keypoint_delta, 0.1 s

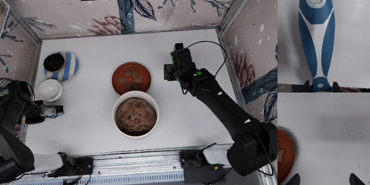R 155 672 375, -3 78 63, 100 -1 7, 67. L -481 782 178, -16 99 -5, 18 -2 -98, 33. Camera 840, -1 93 36, 100 1 0

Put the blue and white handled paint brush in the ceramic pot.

R500500500496500500505500500 L522486504502501509504501488
